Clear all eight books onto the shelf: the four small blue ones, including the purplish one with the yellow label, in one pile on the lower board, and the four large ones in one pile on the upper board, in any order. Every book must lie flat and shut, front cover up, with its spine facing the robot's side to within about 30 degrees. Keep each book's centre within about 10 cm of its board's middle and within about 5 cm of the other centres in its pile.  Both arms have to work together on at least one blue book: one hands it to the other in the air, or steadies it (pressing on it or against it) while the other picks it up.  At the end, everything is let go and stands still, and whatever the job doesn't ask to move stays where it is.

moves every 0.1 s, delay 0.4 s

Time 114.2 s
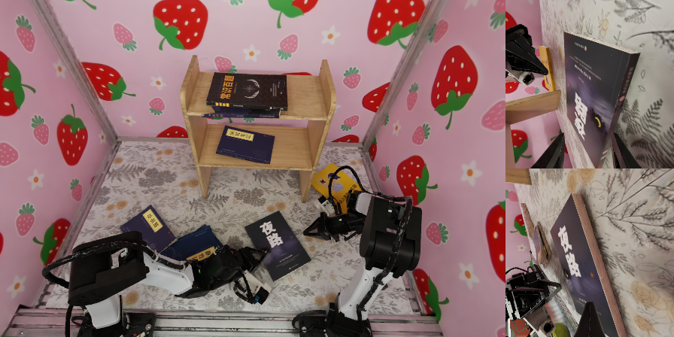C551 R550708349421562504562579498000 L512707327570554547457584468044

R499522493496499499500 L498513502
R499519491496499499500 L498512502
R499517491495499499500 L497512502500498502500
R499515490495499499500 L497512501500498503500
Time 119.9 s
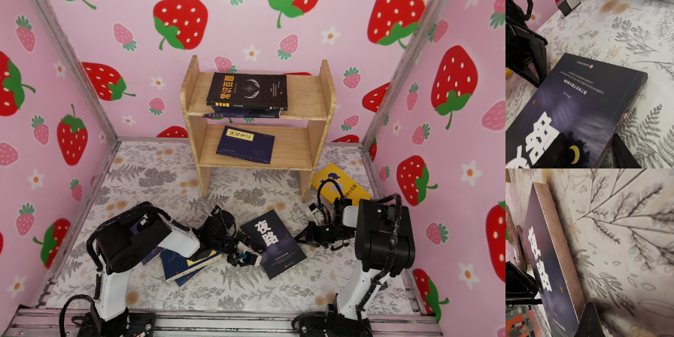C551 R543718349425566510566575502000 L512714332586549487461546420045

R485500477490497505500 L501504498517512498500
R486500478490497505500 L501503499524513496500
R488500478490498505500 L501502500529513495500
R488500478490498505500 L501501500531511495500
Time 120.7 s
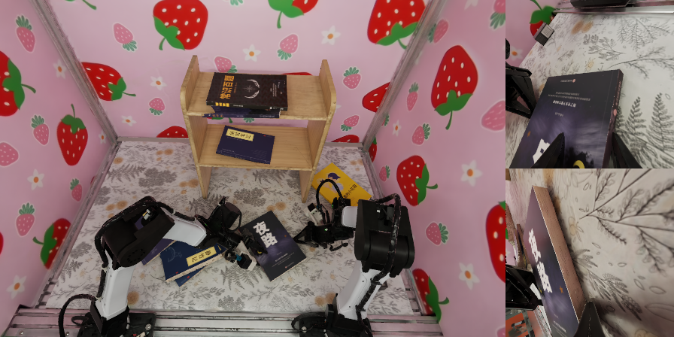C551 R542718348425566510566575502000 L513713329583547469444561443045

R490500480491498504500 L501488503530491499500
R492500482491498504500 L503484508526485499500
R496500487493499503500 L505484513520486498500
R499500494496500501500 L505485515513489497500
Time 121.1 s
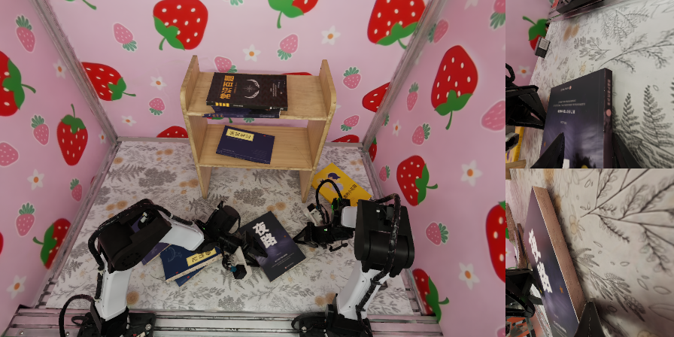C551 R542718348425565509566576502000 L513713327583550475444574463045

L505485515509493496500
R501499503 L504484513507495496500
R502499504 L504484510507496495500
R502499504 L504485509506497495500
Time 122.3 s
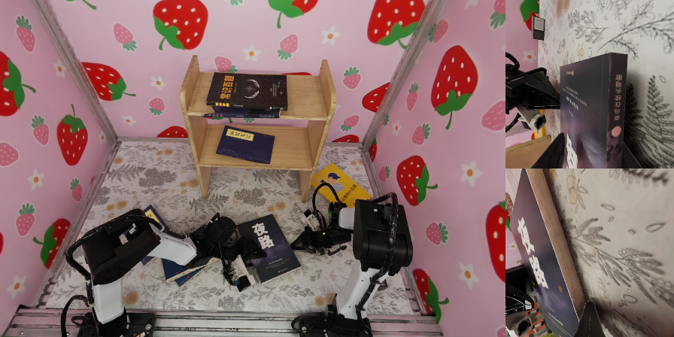C551 R539718342422563502563578496000 L512711329584555500447581475045

R501499503 L501500497
R501499504 L500501497
R501500503 L500501497
R501500503 L500501497
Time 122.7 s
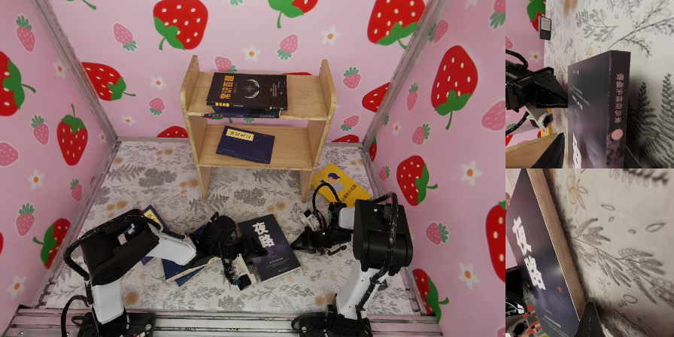C551 R539718342422563502563578496000 L513709330585553501449583477045

R501500503 L500502497
R501500503 L500502497
R501500503 L499502497
R501500503 L499502498
R501499503 L499502498
R501500503 L499502498
R501500502 L499497498501499498500
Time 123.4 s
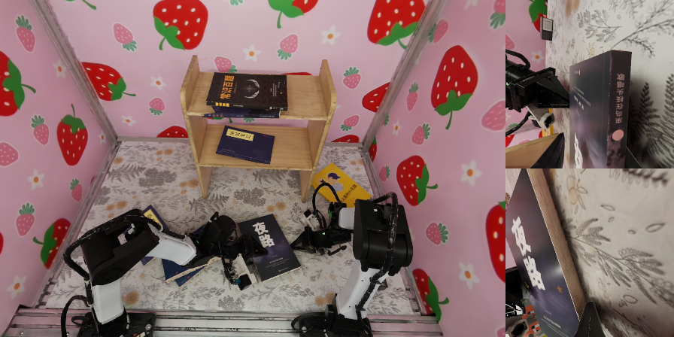C551 R539718342422563502563578496000 L513709329585552501449583477045

L498493499503498494500
L499488500504497491500
L501483504505495489500
R500500500 L502483509508494486500
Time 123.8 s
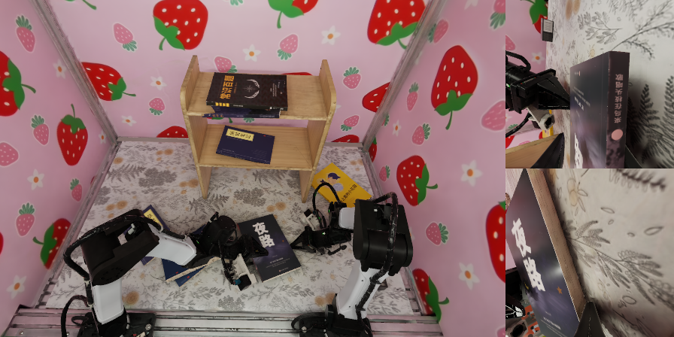C551 R539718342422563502563578496000 L513709329585552500450583477045

R499500500 L501486512510494483500
L500494512508494487482
L499504511505495492482
L499506510504496496464
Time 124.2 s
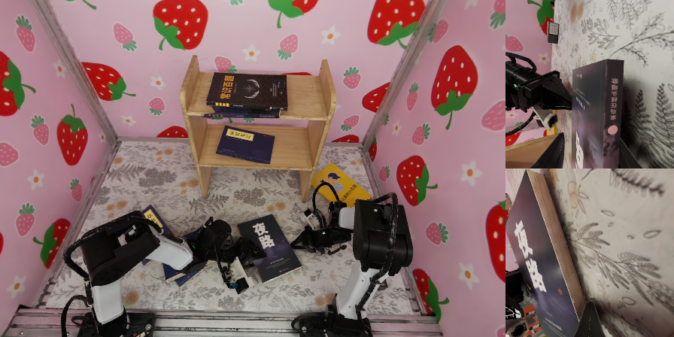C551 R539718343422563502563578497000 L512707327589545503457588478045

R499500498 L498507509503496497473
R509492498 L497506508502496499490
R518484497499500498500 L497503508501496500490
R529467497499500492500 L497487508503494497490
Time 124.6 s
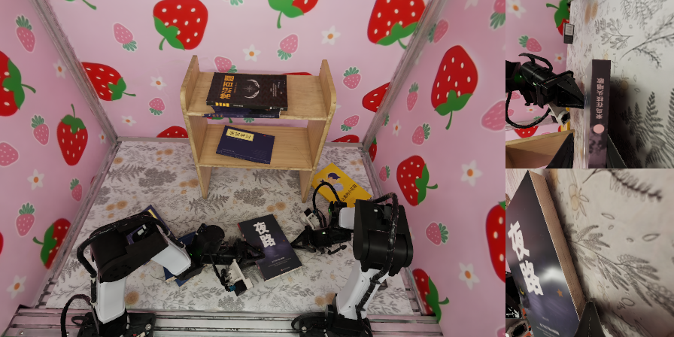C551 R539718343423563503563577497000 L512706327594535506467593483012

R535452496499499487500 L497472507504491495490
R535444492497498484500 L498454507507484490490
R533445486494498483500 L501438508511477486490
R520466479491498489500 L503449511511480487490
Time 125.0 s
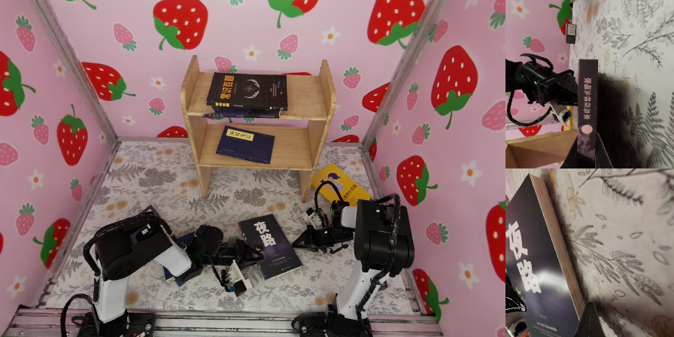C551 R542717344424565504565576497000 L512706327594534506468593483011

R509484477489499495500 L501464517509484490490
R501497479490499499500 L499480522506488493490
R499499485492499501500 L497487521505490496490
R498498490495499501500 L498487517505492495490
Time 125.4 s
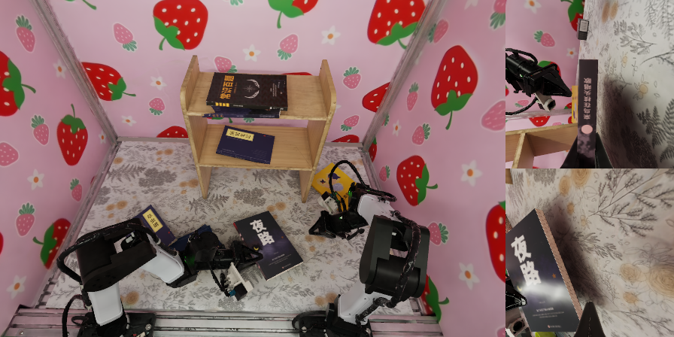C551 R555698348439579509579561501000 L512695323595527517476596484011

R498498492496500502500 L498486516505493495490
R498498495497500502500 L499487514505494496490
R499498497 L499491510504496497490
L500494505503498498490
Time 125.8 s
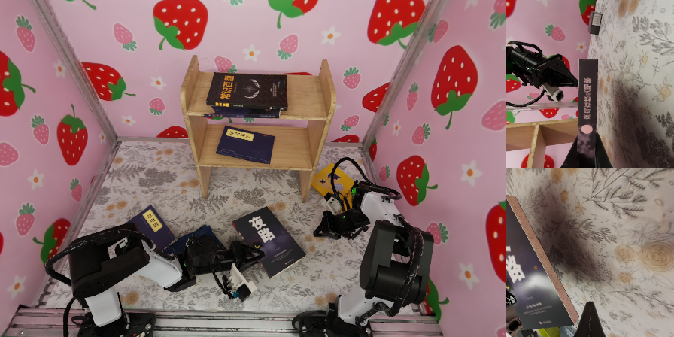C551 R556698344441581503581559498000 L512694325594525522478596484011

L501496502
R499499502 L501498500
R499499503
R499499502 L501501499
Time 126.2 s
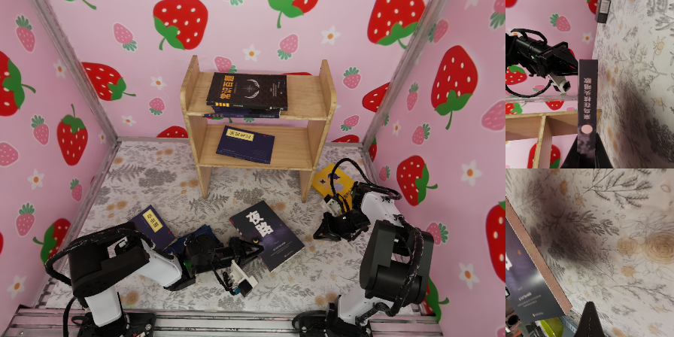C551 R556698342440580501580560496000 L512691328594521529483597486011

R499500502
hold
hold
hold
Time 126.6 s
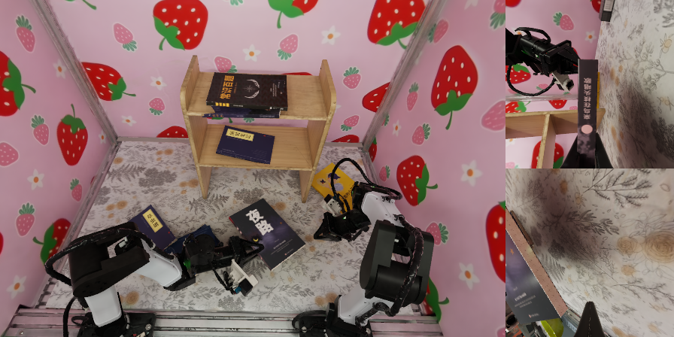C551 R556697342440580501580560496000 L512690328594520529484598487011

hold
hold
hold
R509504519501509496500 L501481506501496500490
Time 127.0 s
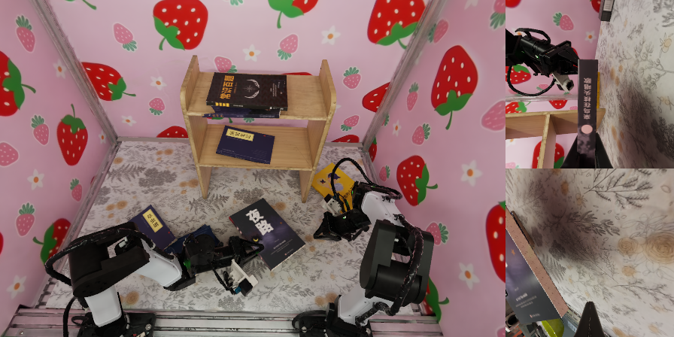C551 R556697342440580501580560496000 L512690328594520529484598487011

R518508538501519492500 L501461511502491499490
R530510561503532489500 L496435515503485498490
R539510575504540487500 L490418517505481496490
R546506583506547488500 L479419511503479498490
R549501588508551490500 L469430508501478501490
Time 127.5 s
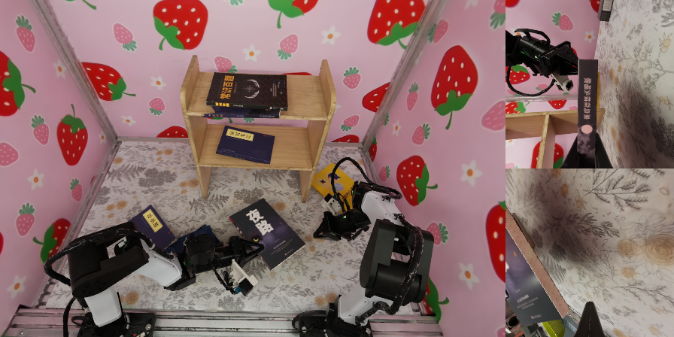C551 R556698345441580504580560492000 L512688330593521531483598487011

R550494591510551494500 L458441505498477504490
R549487593512551497500 L452445503497477505490
R543485597510542496500 L463442509497477505490
R536485598507534496500 L476438516498478504490
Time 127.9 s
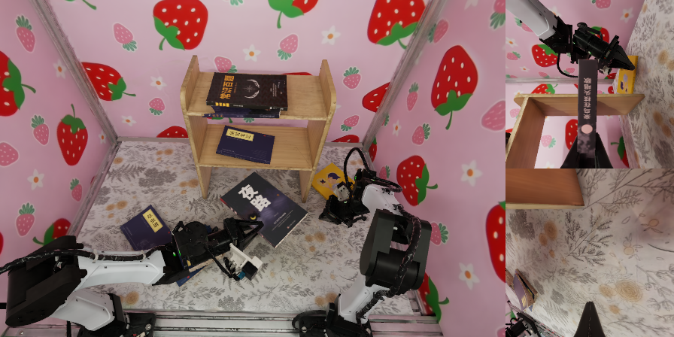C551 R565700364452585524578553467000 L509659333589507546495600494011

R527490597505527495500 L493436524498479504490
R516496589503522495500 L501439527498480505490
R508505577500520495500 L505444526498481506490
R505511569499519495500 L503447523498482507490
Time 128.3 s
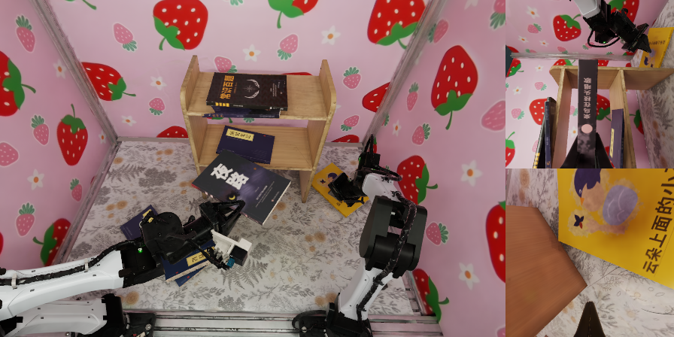C551 R578698390470583546559554440000 L498633334578503563500600496011

R504518554498518495500 L502459530498483507490
R503523542498517495500 L502468538498484507490
R504529525498514496500 L505491557497485508490
R506532516499512496500 L506509574496486508490
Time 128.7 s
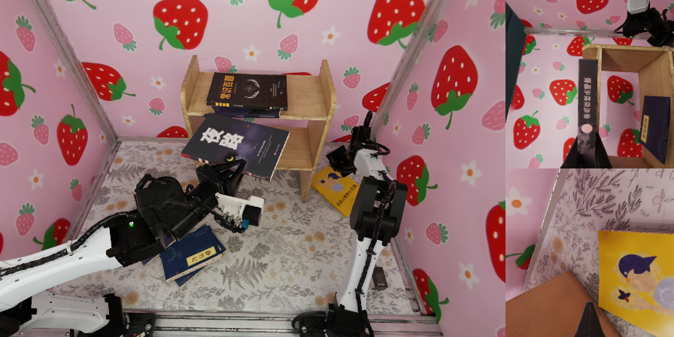C551 R582697420481581555549556434000 L499606342564499577504600498011

R507531509500509496500 L506523575496489508490
R508528509502507496500 L508527567496494507490
R506526508503505496500 L509523550497500504490
R505526508503504496500 L509515539499503501490
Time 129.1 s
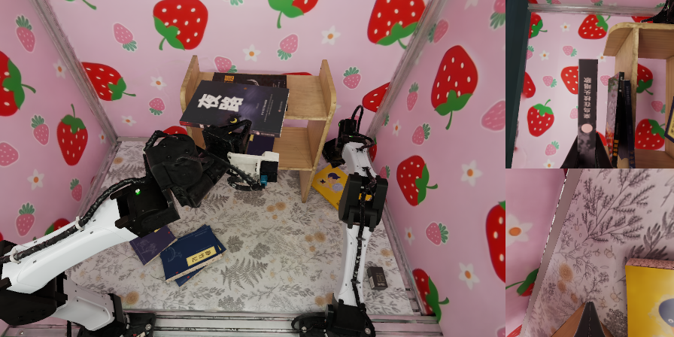C551 R580706433488583554542553426000 L501590359549498587504600500011

R505523508503504496500 L506511522500504500490
R505519508503503496500 L506508511501503499490
R505516507503503496500 L506505502502503498490
R505514506503503496500 L506506499502503498490
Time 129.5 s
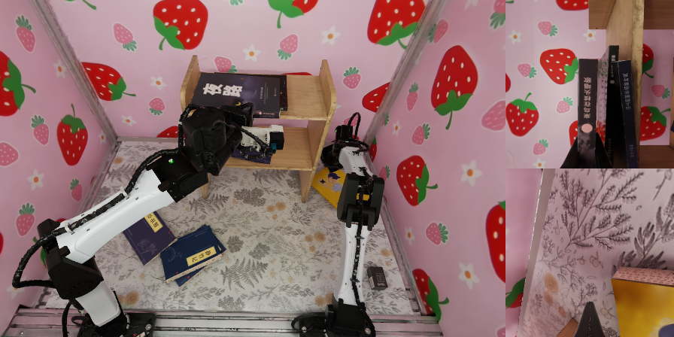C551 R581713433490584553540553425000 L502601381541505591497600496011

R505512506502504496500 L505509499
R505511505502504496500 L503506499
R505509505502503496500 L502505498500501500520
R505507505502503496500 L501506498500501500520
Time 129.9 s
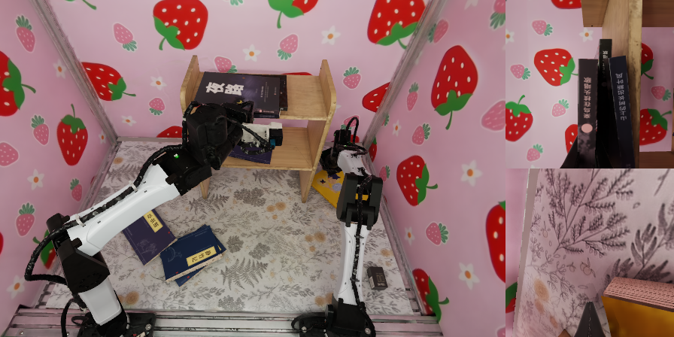C551 R581717434490583554540553425000 L503603384543504590498600496011

R504507505502503496500 L500507497499501500536
R504507505502503496500 L501514496497501502520
R504507504502503496500 L500516493496501503514
R504507503501503497500 L500520491495501504505
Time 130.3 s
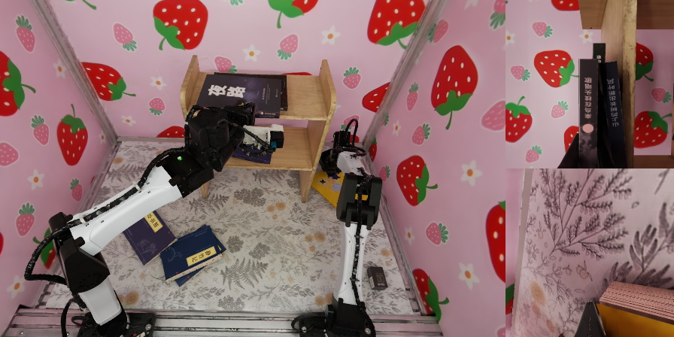C551 R581718434490583554540553425000 L504603384543502590499600498022

R502505502500502498500 L501521485495501504500
R501505499 L500521480495501504500
R500506498 L501520472495501505500
R500505497 L500517468495500504500
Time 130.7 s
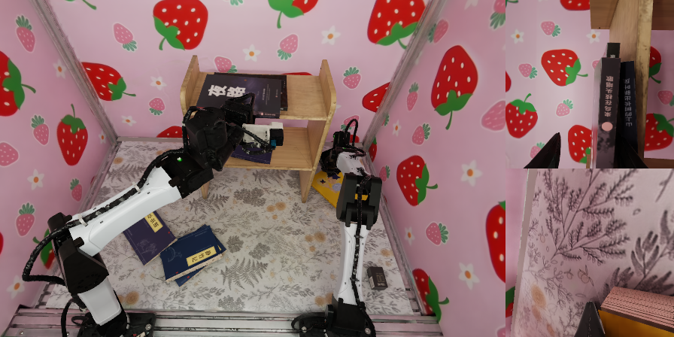C551 R582718435492582556540554426000 L503601384543498590502600501053

R500505497 L499512473495499504500
R500505497 L497510481495499503500
R500505497 L497514491495498504500
R500505497 L498520496494498505500
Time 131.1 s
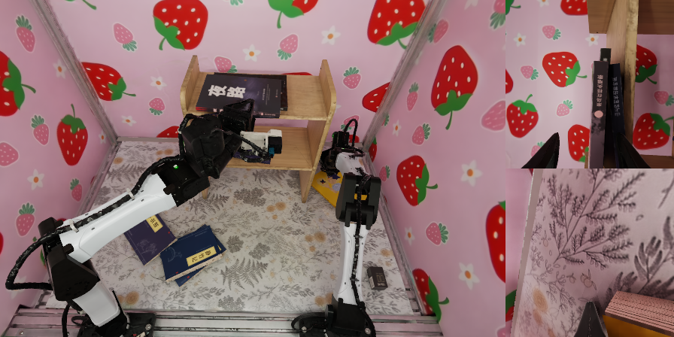C551 R582718436494582557540555426000 L503602377545499589501600501054

R500505497 L501523497494499506500
R500505497 L502523497494500506500
R500505497 L502523497494500506500
R500505497 L502523497494500506500
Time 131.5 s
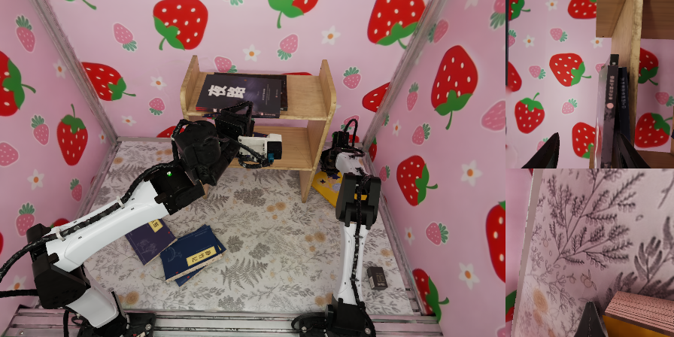C551 R582718436494582557539555426000 L502599373545497589503600502054

R500505497 L502521497494500505500
R500505497 L501515498496500504500
R500505497 L499508499497500502500
R500504497 L498502499
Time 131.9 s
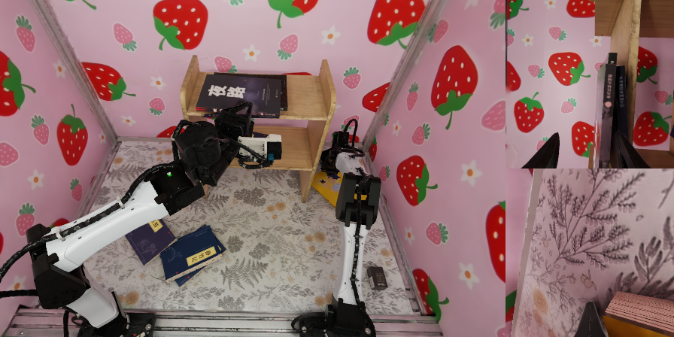C551 R582718436494582557539555426000 L502600372544498590502600501054

R500504497 L499499500
R500504497 L499498500
R500504498 L500498500
R500503498 L500498500
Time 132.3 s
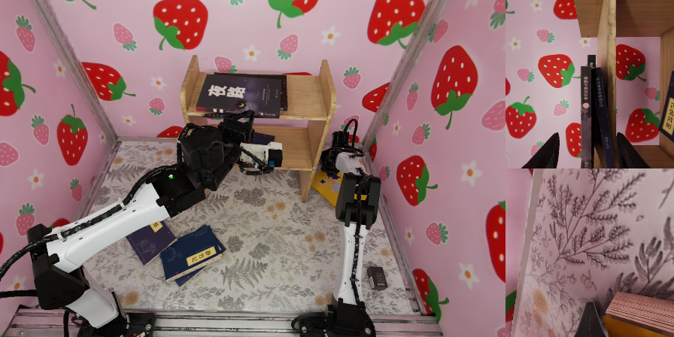C551 R582718436494582557539555426000 L503605372545504589497600497054

R500503498 L500498500
R500503498 L500498500
R500503498 L500498500
R500503498 L500498500
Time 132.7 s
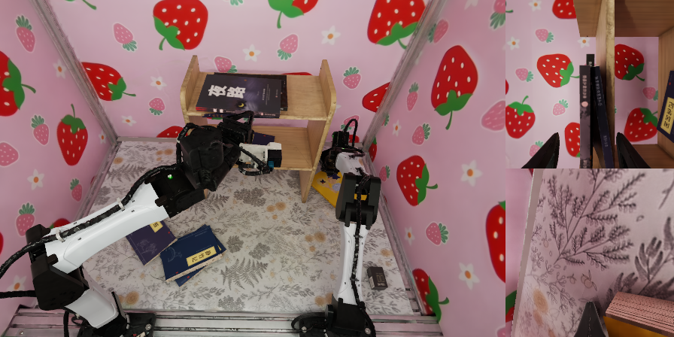C551 R582718436494582557539555426000 L502605372545505589497600496054

R500503498 L500498500
R500503498
R500503498
R504504493 L500498500
R507504488
R509504482 L500498500
R509504475
R511504467496500500500
R512504462494500500500
R513504458494500500500
R513504455494500499500 L500498500
R515504449494500499500
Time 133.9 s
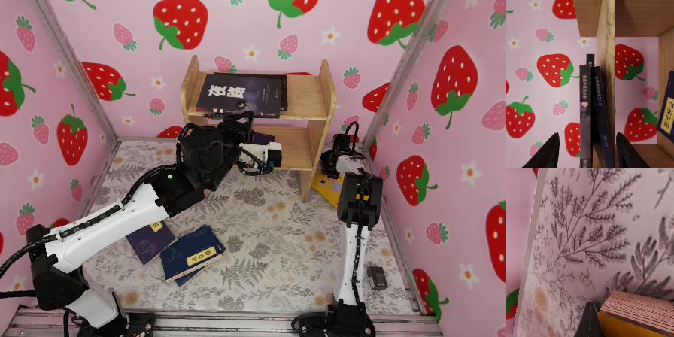C551 R583718434494579561540558429000 L502605372545505589497600496054

R516504447494501500500
R516504445494501500500
R516504445494500499500
R514504452494500499500
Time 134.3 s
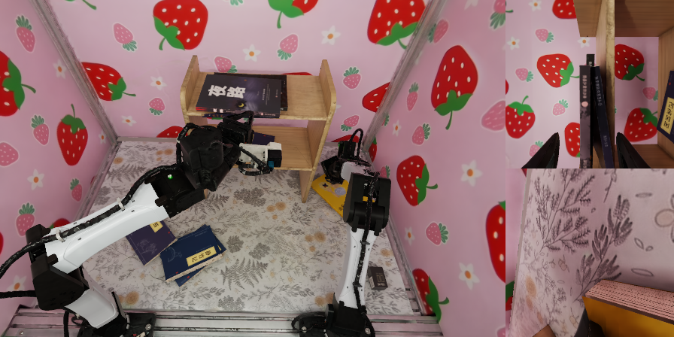C551 R585718426493579561540558429000 L502605372545505589497600496054

R511504460494500499500
R507504471494500499500
R505504477494500499500
R502499483494500499500
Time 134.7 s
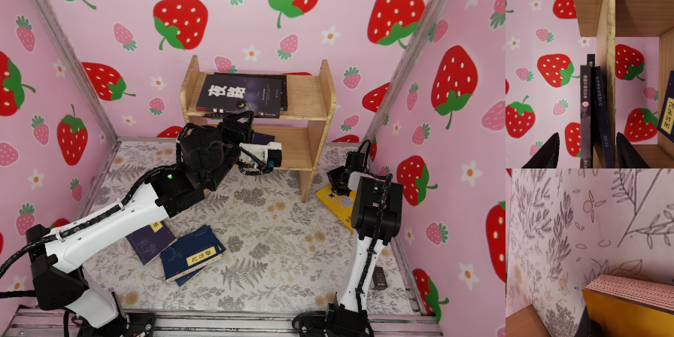C551 R590718411493579561539558429000 L502605372545504589498600496054

R499494487493501499500
R500481486493501499500
R500469487494501499500
R512459482493501493515
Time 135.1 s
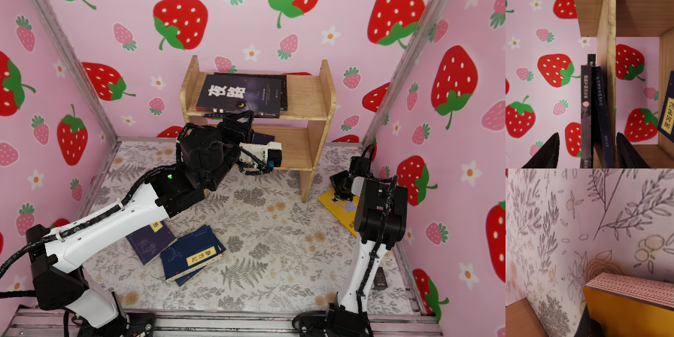C551 R590718409493579561540559429000 L502605372545504589498600496054

R522448480493500487515
R541448474492498475540
R558449470491497465531
R570451469492496459540
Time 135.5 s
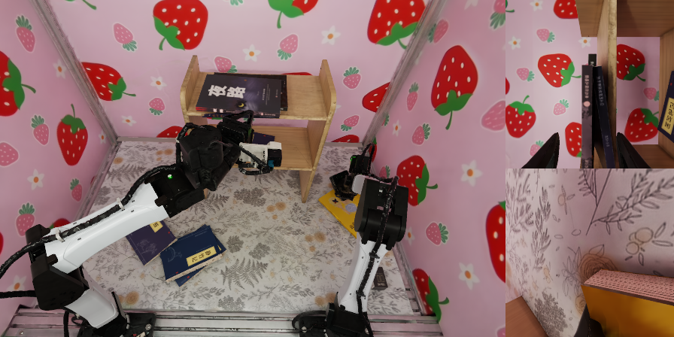C551 R590718406493583556539554425002 L502605371545504589498600497054

R574452471492495457528
R563459479495495462527
R551464486498496468514
R534463497504497477506
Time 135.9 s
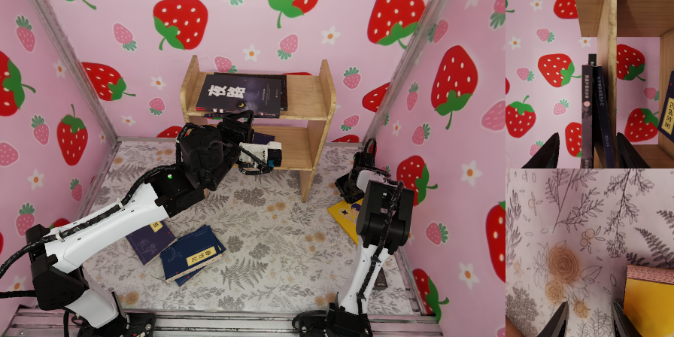C551 R598715396507592539549531419051 L502605371545504589498600497054

R524459507508498484500
R518456514512499489500
R516455516513500491500
R514455517514501492500
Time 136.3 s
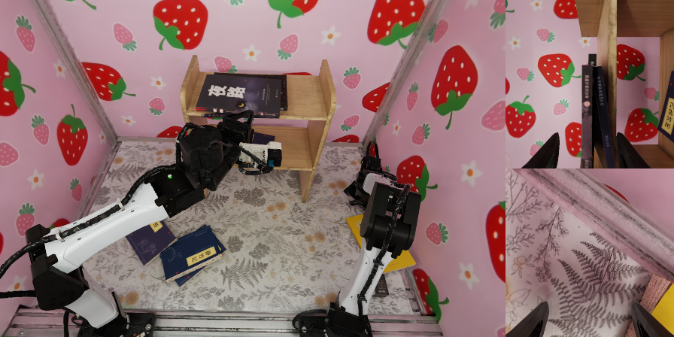C551 R613716385531592525560502420083 L502605371545504589498600497054

R513455517514501493500
R511457517514501494500
R508464515512500495500
R504475511509500497500
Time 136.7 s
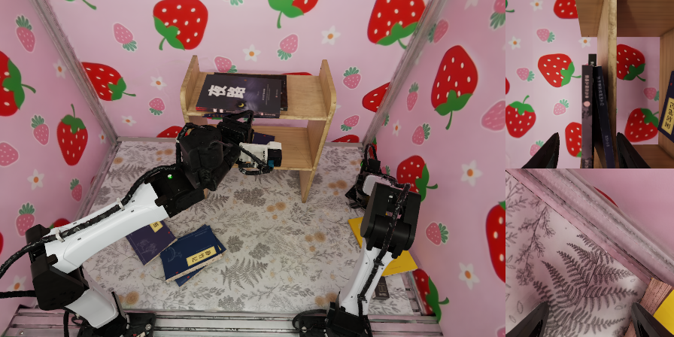C551 R615716383536590523561495421083 L502605371545504589498600497054

R501488507504500499500
R500497503
hold
hold
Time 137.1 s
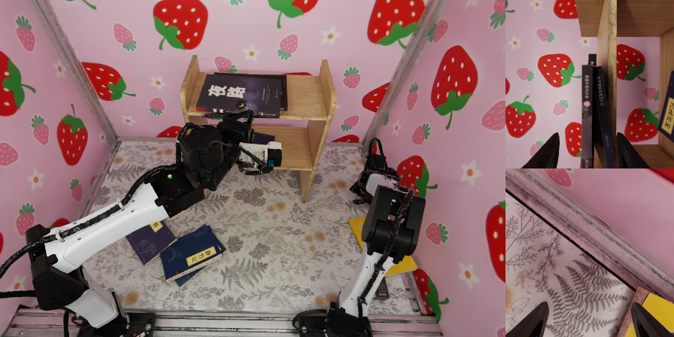C551 R618706387542585532561501420083 L502605371545504589498600497054

hold
R499502500
R498503499
R498504499
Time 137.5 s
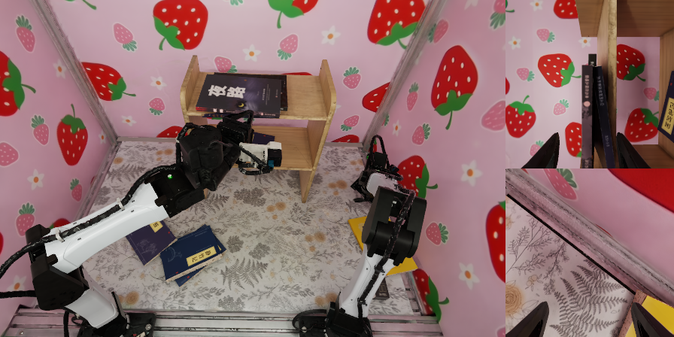C551 R619705387542584533561501420083 L502605371545504589498600497054

R498504499
R499503500
R499503500
R499503500
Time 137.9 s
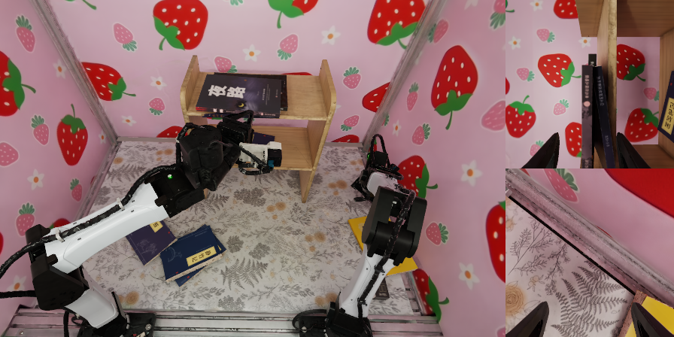C551 R619705388542584533561501420083 L502605371545504589498600497054

R502500491493493498485 L489500501500500500476
R505498482486486495485 L477499502500500500476
R508494471478479491474 L479499501500500500464
R512489465473474489481 L484502501500500500476
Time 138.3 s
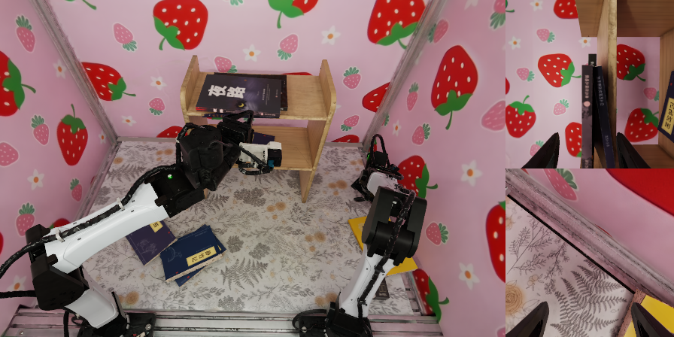C551 R619705387542585533561501420083 L502605371545504589498600497054

R514484461471471487472 L496507507499501501490
R516479459470469486481 L503514513498501503500
R524483453471469486477 L503516524497501503500
R531491447470470486485 L505516531498501503500
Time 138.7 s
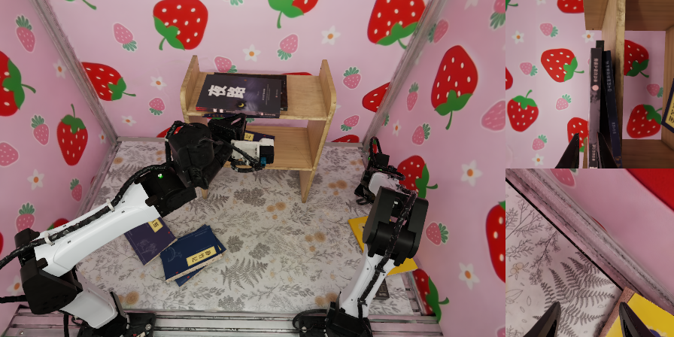C551 R620706383541588526570489429055 L497602371543502590500600498011

R534502443471472487484 L507515534498501503500
R535507445472474488491 L508515532498502503500
R531505456477476490487 L508512529498502502500
R529500466482478490492 L507513530497502502500
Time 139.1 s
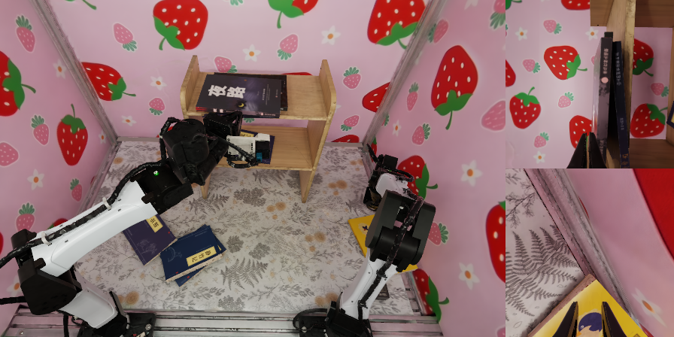C551 R626703370546588513584462462018 L495601376543501590501600499004

R519494481489484492500 L507515524497502503500
R510491492495489494500 L506518519496502503500
R505490499498493495500 L505522502495502504500
R501492500500496497500 L505522491495501504500
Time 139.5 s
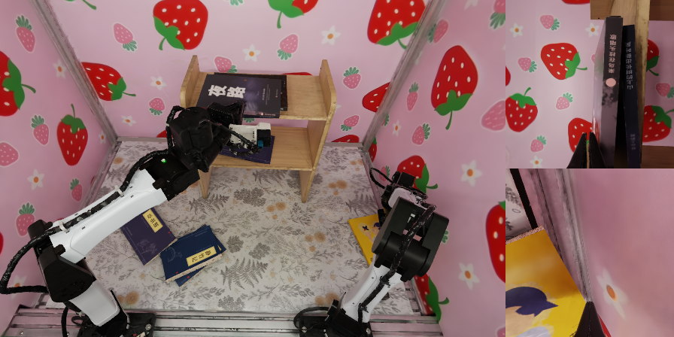C551 R635708354549587500586451489000 L496600383543500590501600500004

R500493498500498498500 L504523491495501504500
R499494497 L503522494495501504500
R500495497 L502520499496500504500
R500497498 L501519501496500504500
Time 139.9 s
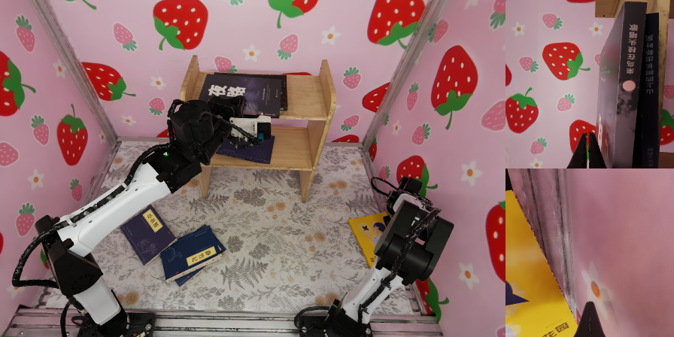C551 R639707352553585499585447501000 L497599386543498590502600501004

L501519501496500504500
L501519501496500504500
L501518502496500504500
L502517502496500503500
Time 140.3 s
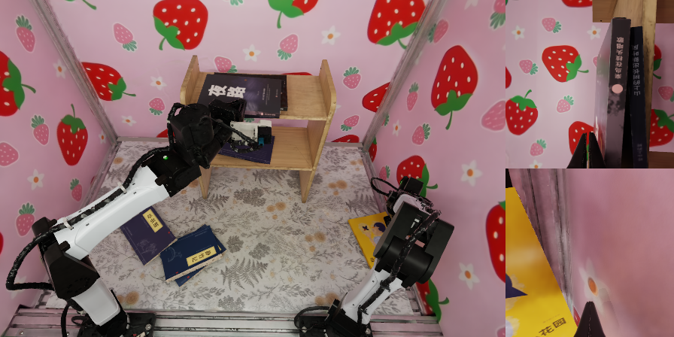C551 R639706351554584500584446502000 L497600384545499589502600500004

L502516503496500503500
L502516503496500503500
L502515503496500503500
L502515503496500503500
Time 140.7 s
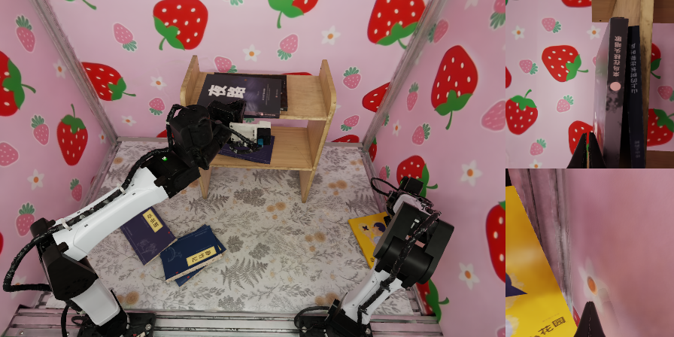C551 R639706351554584500584446502000 L497600383545499589502600500004

L502514503496500503500
L502514503496500503500
L503513502497500503500
L503511502497500502500
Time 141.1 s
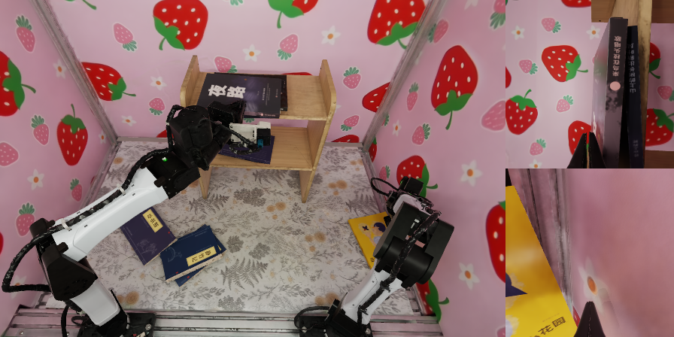C551 R639706351554584500584446502000 L497601383545499589501600500004

L503508502
L502505502
L502504502
L502504502
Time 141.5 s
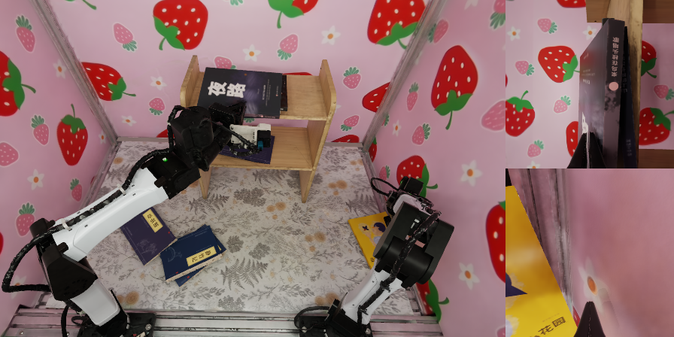C551 R639706351554584500584446502000 L497603383545502589499600498004

L501503502
L501503502
L501503502
L502503502
L502503502
L501502502
L501503501
L501502501
L501503500
